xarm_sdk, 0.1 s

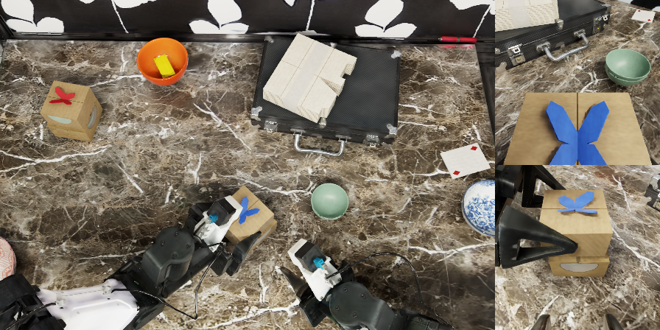R 178 -67 110, 65 60 -48, 68 -73 0, 36. L 263 30 86, 65 -66 -38, -72 -70 0, 78. Camera -1 -3 939, 40 2 -92, 1 -100 -2
right.set_servo_cartesian([178.1, -66.9, 109.7, 179.8, -61.4, 42.9])
right.set_gripper_position(331)
left.set_servo_cartesian([263.4, 30.5, 86.2, -179.5, -67.8, -46.4])
left.set_gripper_position(713)

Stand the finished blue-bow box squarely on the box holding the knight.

right.set_servo_cartesian([178.1, -66.9, 109.6, 179.8, -61.4, 42.8])
right.set_gripper_position(329)
left.set_servo_cartesian([262.9, 30.8, 90.4, -179.6, -68.6, -46.2])
left.set_gripper_position(685)
